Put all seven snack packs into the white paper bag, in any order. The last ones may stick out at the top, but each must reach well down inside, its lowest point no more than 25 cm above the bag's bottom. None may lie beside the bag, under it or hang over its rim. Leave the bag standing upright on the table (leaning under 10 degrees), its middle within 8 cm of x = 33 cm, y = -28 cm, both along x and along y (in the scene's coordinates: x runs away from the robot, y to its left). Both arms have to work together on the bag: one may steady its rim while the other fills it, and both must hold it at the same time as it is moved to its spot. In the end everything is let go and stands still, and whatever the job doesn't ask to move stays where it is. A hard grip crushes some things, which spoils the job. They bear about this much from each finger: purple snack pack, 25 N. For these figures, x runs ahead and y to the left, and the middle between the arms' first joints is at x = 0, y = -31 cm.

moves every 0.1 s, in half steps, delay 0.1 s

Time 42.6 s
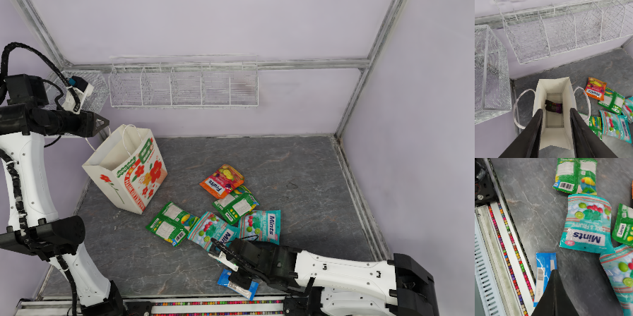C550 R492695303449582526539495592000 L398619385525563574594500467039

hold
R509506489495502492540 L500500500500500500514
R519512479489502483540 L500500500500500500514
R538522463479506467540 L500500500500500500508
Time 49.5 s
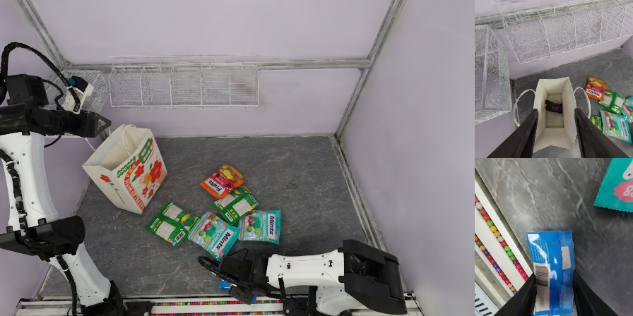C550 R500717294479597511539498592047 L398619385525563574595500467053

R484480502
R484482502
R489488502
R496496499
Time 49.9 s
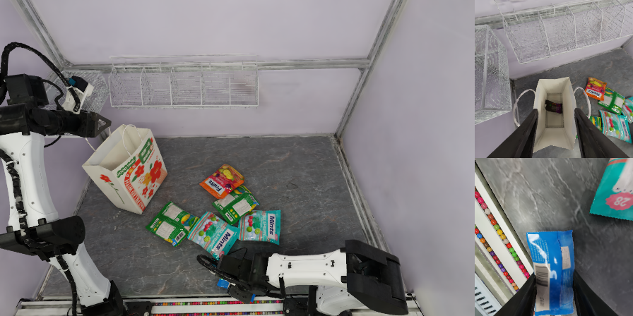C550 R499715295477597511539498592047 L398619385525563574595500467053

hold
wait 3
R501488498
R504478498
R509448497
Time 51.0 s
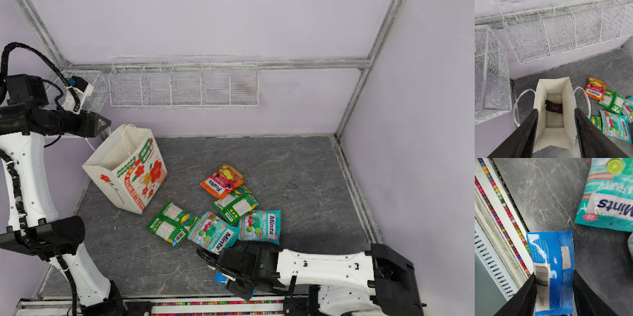C550 R497701295471595513538499592047 L398619385525563574595500467053

R424424558526474536500
R397414578539468549500 L514496493501502498500
R373396592551464562500 L529492485501504498500
R368372600562462566500 L570482462501510491500
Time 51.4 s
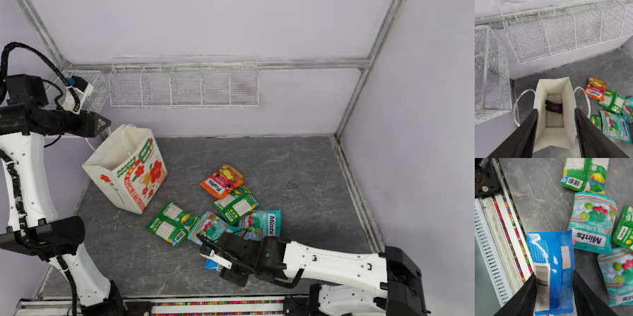C550 R488689304455587521530493595047 L399619385526562574594500467053

R368354607571464567500 L605474442500514488500
R386334609582468565500 L632472414502518482500
R398320610589470565500 L643468397501520479500
R422308605595476559500 L635476385501518477500
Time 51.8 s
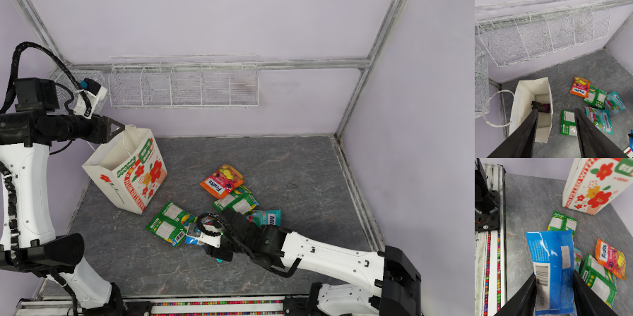C550 R474672320431563535521471593047 L416614373536560572591496458053

R437300600599482557500 L623482384499518476500
R456316579589486551500 L605502382495516475500
R468336560579490544500 L593512382492516476500
R477380535556492532500 L577526388492516476500
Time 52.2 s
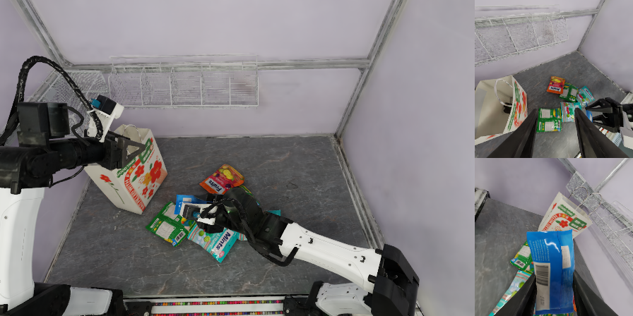C550 R467651334418530548523441577047 L438610350552553567583487446053

R482416517537494524500 L565532392491514477500
R486442507524494518500 L550552423490510482500
R490456505516496515500 L545564448493506486500
R491462506512498515500 L540582490494500491500
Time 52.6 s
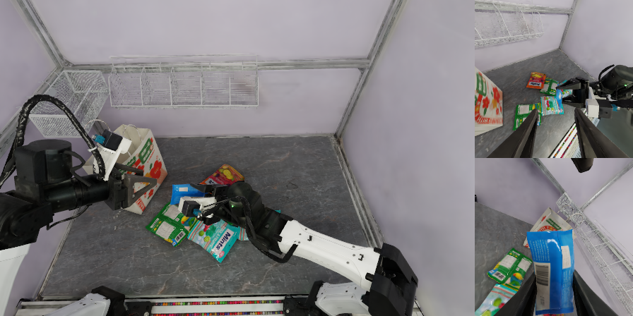C550 R465643337415518549525431568047 L448615328565549558574477437053

R491466506510498514500 L541588517496496495500
R493468507508498513500 L545578544499492497500
R495472504508498510500 L551566554502492497500
R496476502506500509500 L549546560504492498500
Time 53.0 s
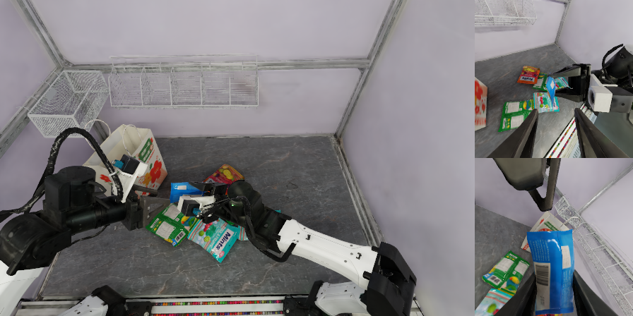C550 R464641337414514549527430567047 L454628325567549555572473436053

R498484499504500505500 L545536560504492498500
R498492499 L534524551504492498500
L525520538503494499500
L514514526502496501495
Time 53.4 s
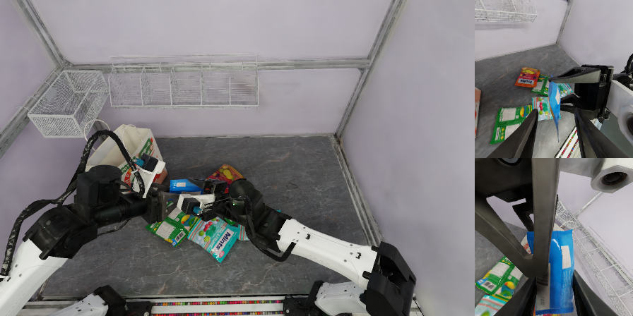C550 R464638338413509549529430565047 L460634332566549557573473438053

R500506500 L511510519502498501495
R500506500 L509514515499498502495
R500506500 L507518514498498503495
R500506500 L508518513498498503495
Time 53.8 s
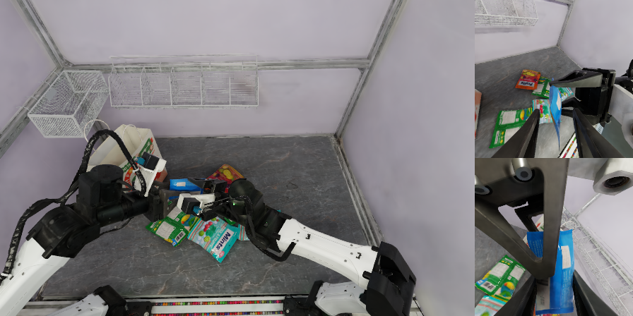C550 R464638338413509549529430565047 L461633333566547558574473438047

R502506501 L508520513498498503495
R502506501 L507518512496500502495
R500506500 L503514507497500501495
R500506500 L501506503500500500495
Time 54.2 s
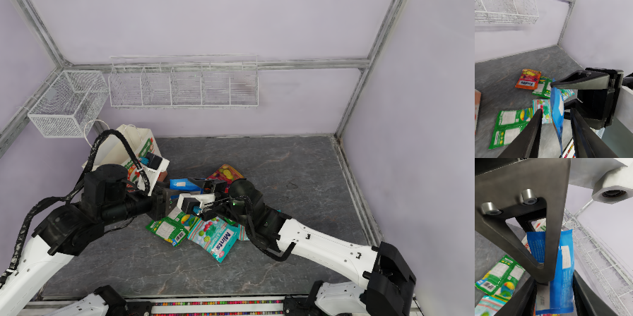C550 R464638338413509549529430565047 L462635334565549558574474438040

R500506500 L500502500500500500495
R502506501 L498498499500500500495
R500506500 L498496499500500500495
R500506500 L498496499500500500495
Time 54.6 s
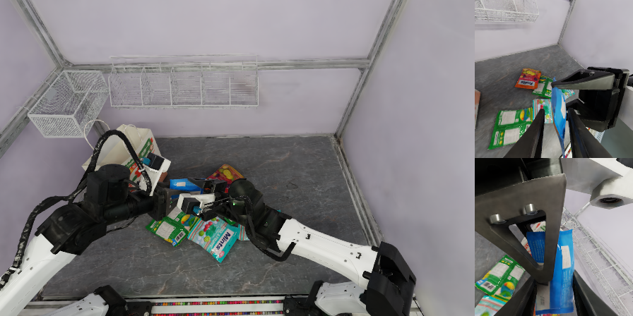C550 R464638338413509549529430565047 L462636334565549558574474438033

R501504498 L498496499500500500495
R500504500 L498496499500500500495
L499496497500500500495
L499496497500500500495
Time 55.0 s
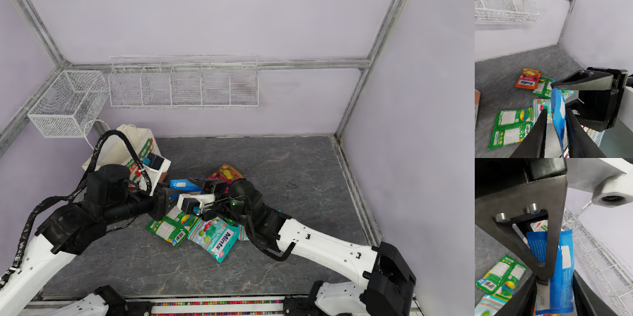C550 R464638338413510549529430565047 L462636334565549558574474438027

L498496499500500500495
L498496499
hold
hold
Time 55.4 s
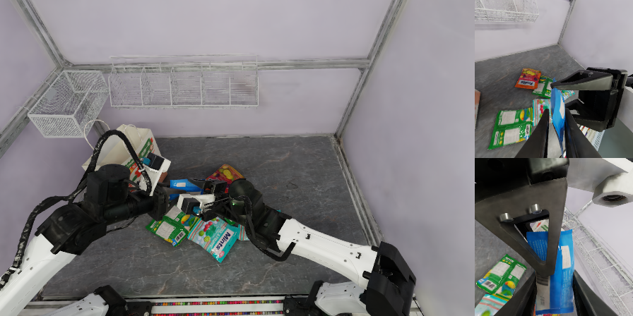C550 R464638338413510549529430565047 L462636334565549558574474438020

hold
hold
hold
hold
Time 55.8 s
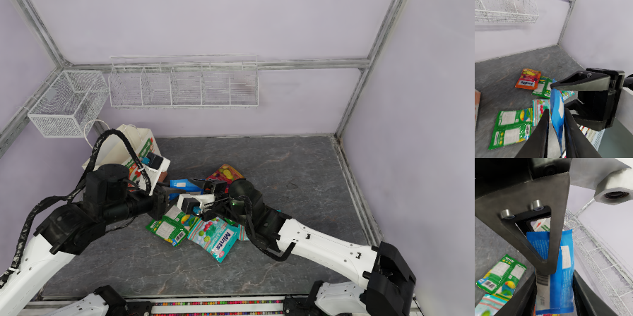C550 R464638338413510549529430565047 L462636334565549558574474438020

L499502502500500500495
L499502502500500500495
L500502500500500500495
L501502498500500500495
L500502500500500500495
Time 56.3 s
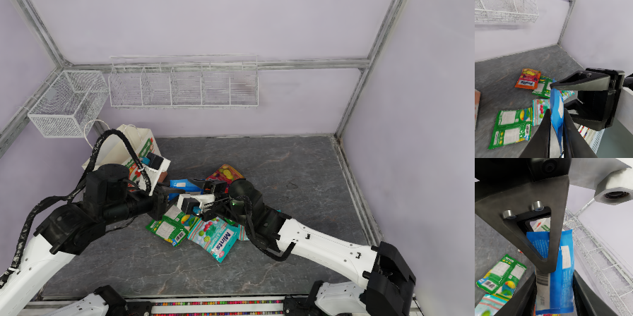C550 R464639338413510549528430565047 L462636334565549558574473438015

L500500500500500500495
L500500500500500500495
L500500500502502501495
L500500500502500501508
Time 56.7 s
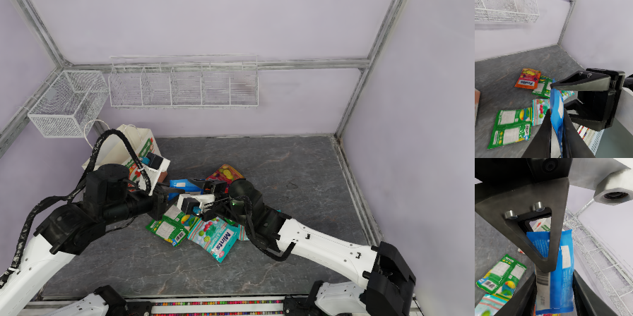C550 R464639338413510549528430565047 L462636334565549558574473439013

hold
hold
hold
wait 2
R500500500499500502520 L499502502
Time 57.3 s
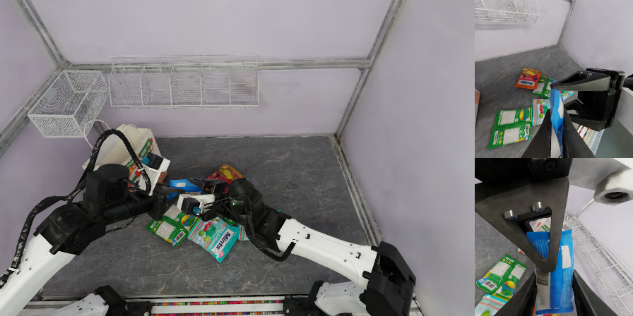C550 R464639338413510549528430565047 L462636334565549558574473439013

R500500500499500502520
R499500502499500502511 L496502502
R498500503 L495502504
R510500495 L477498514
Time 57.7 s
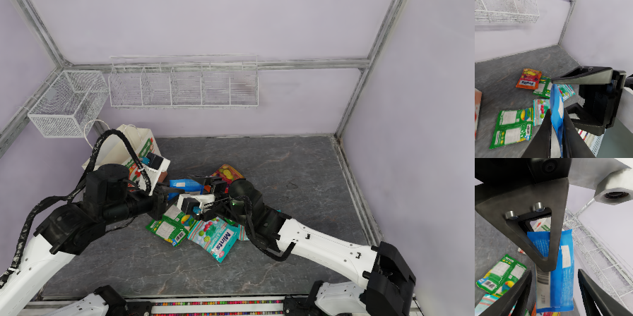C550 R464639338413510549528430565066 L462636334565549558575474439013

R523498486 L461496523
R545502482496502499500 L427480543501494498500
R567506477491504496500 L409464553504492501500
R560534510476510489531 L390442562511484502500
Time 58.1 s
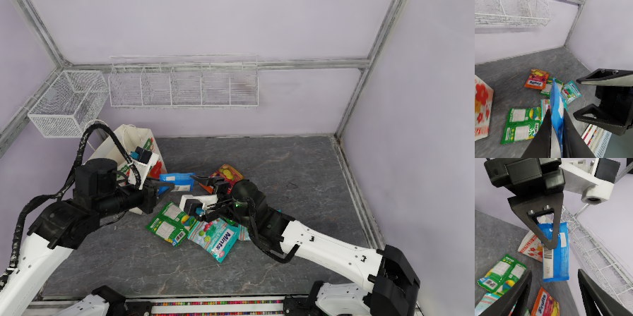C550 R467637336413509549529430565066 L452635341560549563579475444013

R540562545460516481531 L384434565514478504500
R510608590439524472517 L375434557515472507500
R494628615427528469500 L366434551515468510500
R499640623421534470500 L356434538516464513500
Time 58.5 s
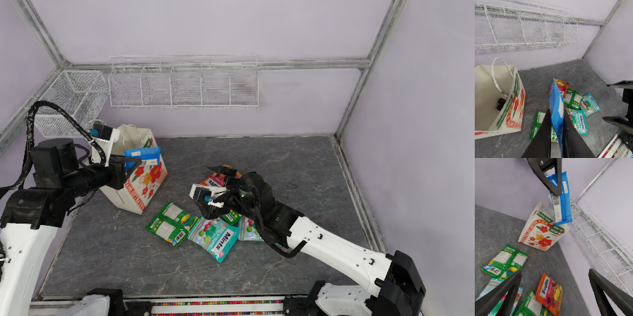C550 R472643346420523556532438572096 L429623353544544579590483460013

R512646620419538474500 L352436530515464514500
R528652611418542475500 L352442518512464515500
R539654604419546478500 L358446513507466514500
R553664594419548478500 L401472531495484511500
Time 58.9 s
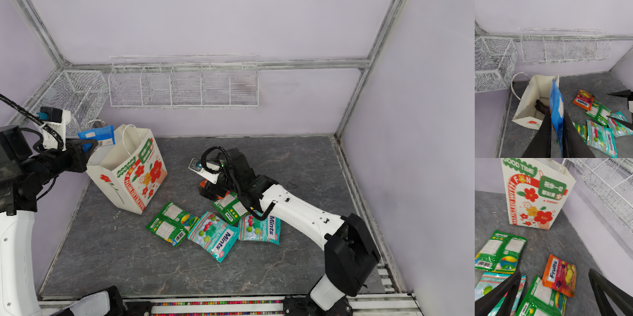C550 R472663368437554556542462583096 L401612358518538591598494483013

R567670584419552478500 L441494550485500509500
R575666565423550479500 L501532587468524505500
R579658551428550479500 L539562609454538501500
R567624525442540483500 L558572605453540498500
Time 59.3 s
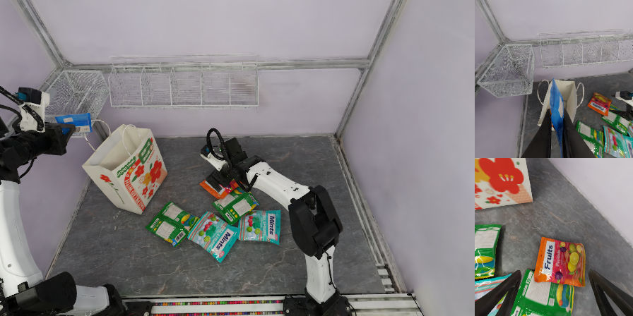C550 R481687386457577547560486578096 L391608369513544589599501486013

R553592506454530487500 L558574583454536497500
R536554488468518491500 L540560538464522496500
R523530484478510493500 L526538507474514495500
R516520482484506495500 L517528485480508494500
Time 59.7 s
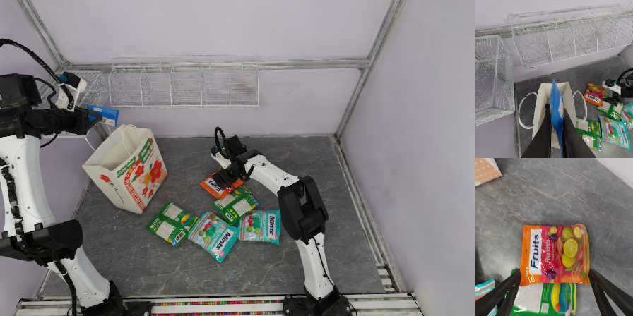C550 R487699390467587537571497570096 L398615385526558577595498469013

R515520484487504494500 L511518486487504494500
R515522484489502495500 L510520492489504495500
R514520485489502495500 L508522498490502493500
R512520489491502496500 L508520498490502493500
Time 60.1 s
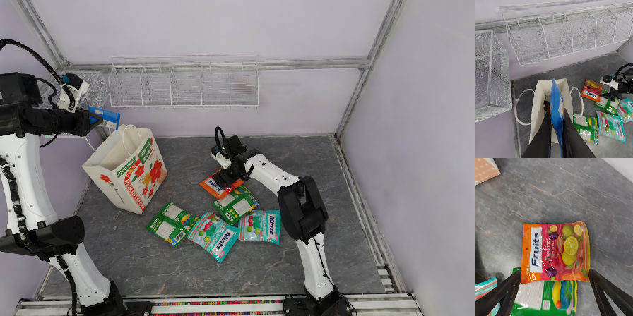C550 R488699390468588536572498570096 L399616383527561575595498468013

R509516489492502497500 L507518500492502495500
R504512493 L506518502493502493500
R501506496 L505512503494502494500
R499504497 L505510503496502495500
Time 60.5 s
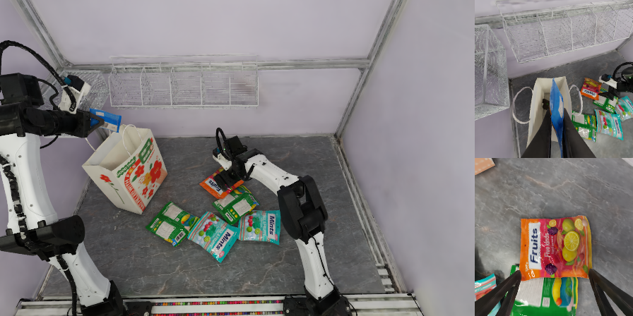C550 R489700389469589533573499569096 L399617383528562573594496467013

R499504497 L503506502
R499504497
R498504499 L503494499
R498504499 L501494498
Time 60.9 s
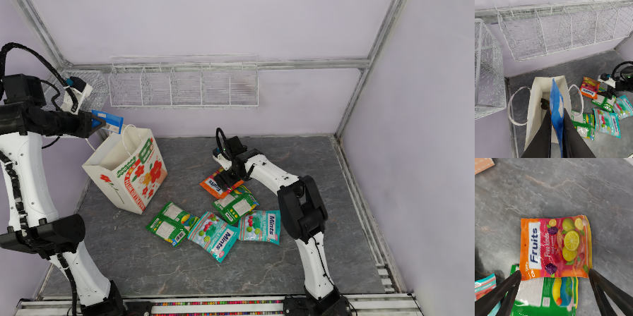C550 R489701388469589533573499569096 L399619383529563572594494467013

L501496498
L500496500
hold
hold
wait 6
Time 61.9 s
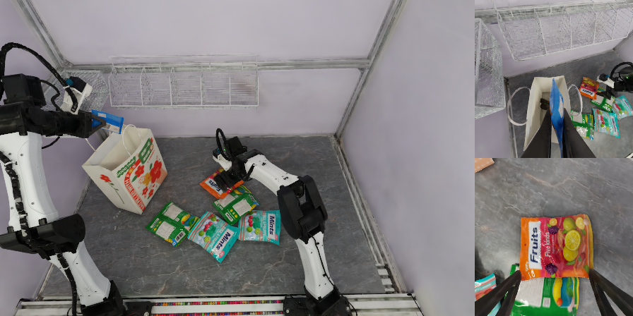C550 R489701388469589533573500569097 L400619383530563572594494467013

R497506505 L499510502496500502500
R493514507501498498500 L499522502493500503500
R485532516501496498500 L499558504480502506500
R476544525 L497594508467504507500
R471548534504494501500 L496624509456504512500
R465540539508494503500 L494654513445504515500
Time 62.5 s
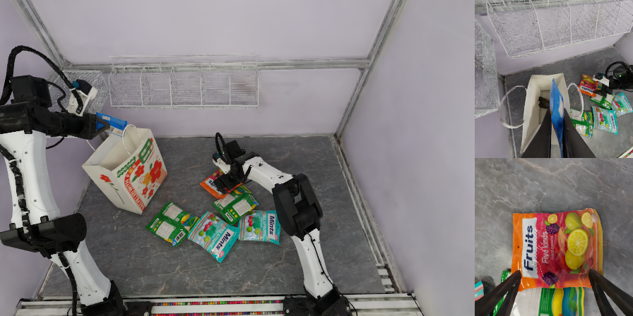C550 R488710389471591529572501569097 L401624384531568567593492465013

R466522538509496504500 L495668511443504518500
R467506536511496505500 L495668508444504521500
R476496525509496504500 L493664500448504521500
R482494517508496503500 L489656498455504521500
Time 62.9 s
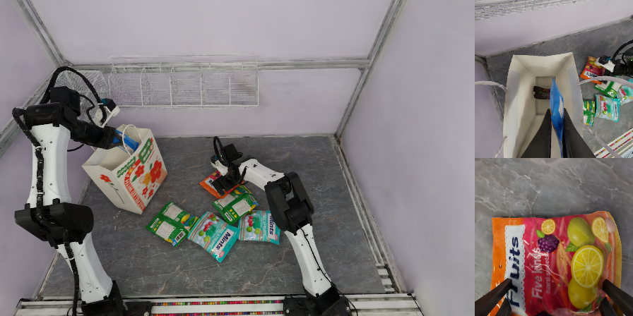C550 R486717393470591530572500569097 L403647387529584546593488465013

R486494510506496502500 L484656495464502519500
R488494507 L482652498472502518500
R490494505 L481646500480502516500
R490494505 L483630504490504515500
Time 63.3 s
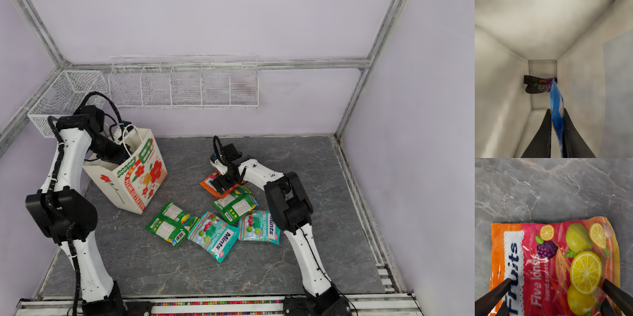C550 R485717394470590532572500569097 L403672386524593527593485466013

R491494503503496499495 L485612505493504515500
R491494503503496499495 L488596500492504512500
R491494503502498501494 L489566502495502511500
R494494501502498501494 L488556500493502510500
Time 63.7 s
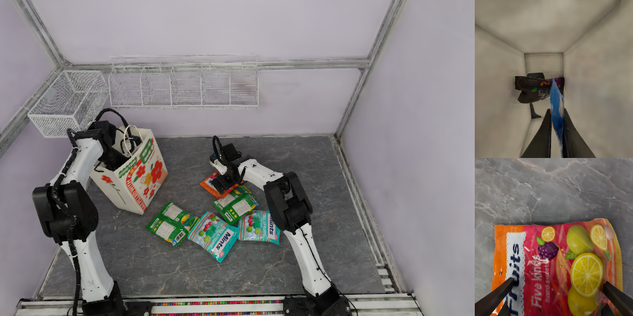C550 R484717395469590532572500570092 L403688386522595523593487466013

R497494501500500500494 L485546493492502509500
R497494501500500500495 L483540489490500508500
R499494502500500500495 L484538485489500510500
R500494500500500500507 L482536484489500510500
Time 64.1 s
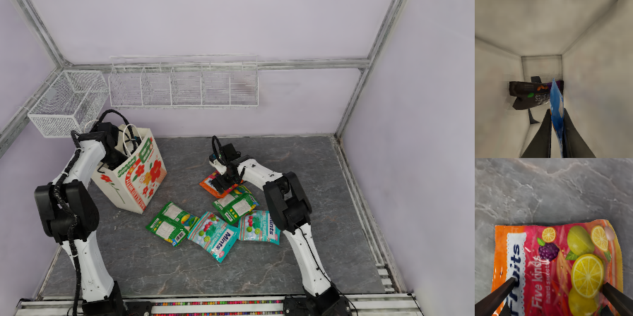C550 R484717395469590532571500570090 L404690388521595525593488465013

R500494500 L483536482487500508527
R502494501 L483534482487500508527
R500494500 L488528482490500505516
R500494500 L493518486492500502500
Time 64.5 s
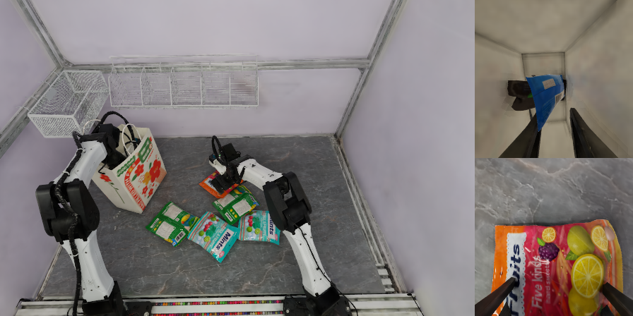C550 R484717395469590532571500570090 L402693387518596523593490465039

R501494503 L498506489
R501494503 L502500494
R499494502 L503500495
R499494502 L503500495
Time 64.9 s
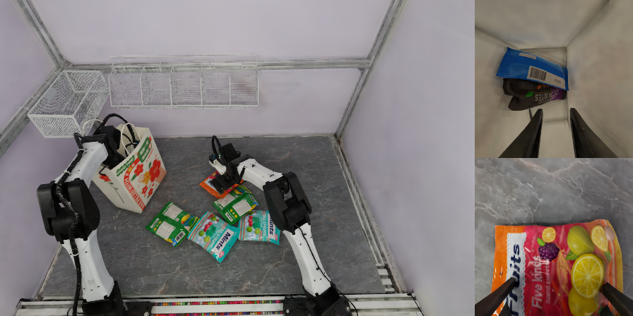C550 R484717395470590531571500570090 L402694386517596521593491464039

R499496502 L503500495
R501496503 L503500495
R499496502 L503500495
R499496502 L502500497
R501496503
R499496502
R499496502
R499496502
R499496502
R499496502
R499496502
R500486500502500501504 L501484498501500498500
R501474498 L503468499504500498500
R505442492 L502424501509500497500
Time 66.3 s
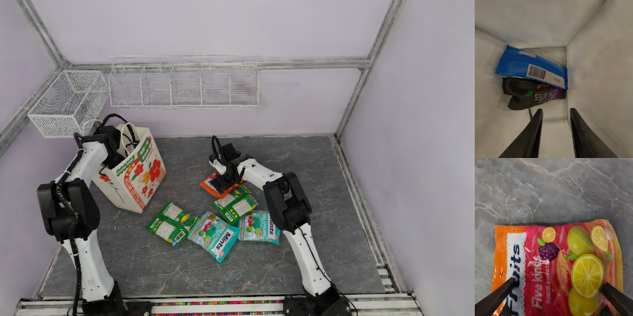C550 R484717395470590531571500570090 L402694386518596520593490465039

R509412487 L500382507515498495500
R495374478510494507500 L497334512525498495500
R479346474521488511500 L495310508529498495500
R449336462539474521500 L492304495534496496500
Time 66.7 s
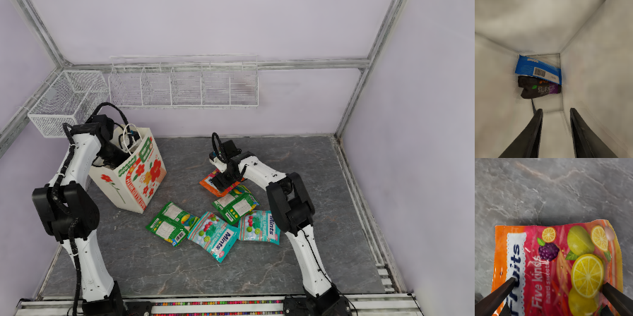C550 R484708393469589532571499571090 L402678387520595525593489464039

R425346447552462527500 L491310485537496495500
R411360428560454532500 L481326466545490496535
R404362428570450536500 L472332455554484497535
R411348421577452543500 L465344432563472495519
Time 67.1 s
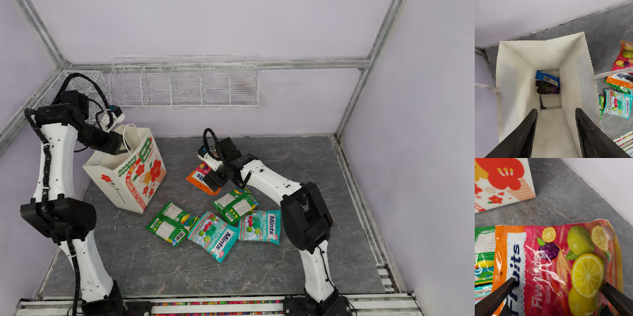C550 R474687383452576543558490581090 L400651386522588542594493466064

R420330417585452548500 L464328427579462496500
R437314402589454553500 L504340431579468492500
R448304392592456557500 L542350446577478488500
R470308378593460558500 L598380459561502483500
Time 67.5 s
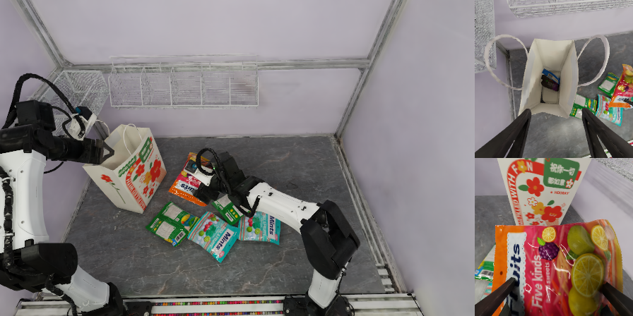C550 R464670365429550549539470587090 L397634368516575564598496481074

R486314367592462560500 L639404462545520479500
R504336381581470555500 L658418448532532476500
R512354398572476551500 L656424429526536474500
R513386437552486541500 L639430407522536474500
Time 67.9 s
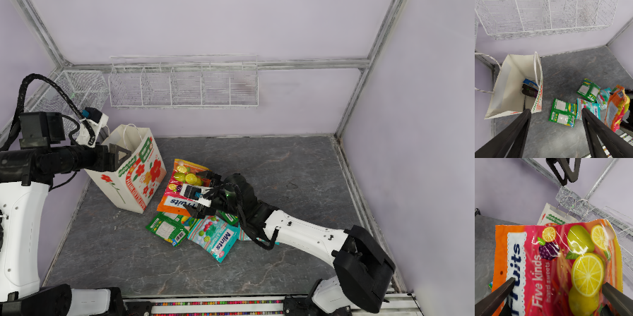C550 R461650344411514544531447579090 L420624358532564570594488468074

R511420464537492531500 L630434391520536473500
R507446485523498520500 L613448385516534472500
R507464493515500514500 L600462383510532473500
R508472495510500511500 L574488408510524478500
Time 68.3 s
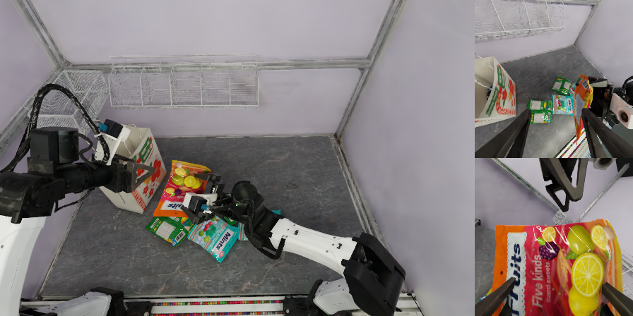C550 R462641339408498540533439572090 L439619342552557563584480449074

R508474495510502511500 L558510433510516480500
R508476495508502510500 L544532473513504484500
R507476497508502510500 L539534506520496487500
R507476497506502509500 L543524537525492488500
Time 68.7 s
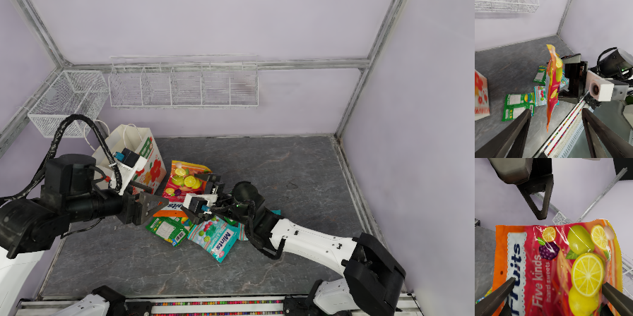C550 R462641338408496539533438571090 L452629325565558549573470439074

R506482499505502508500 L545512556528490487500
R503490499 L545488563531488485500
L544478564531488485500
R499504504 L533464555531490485500
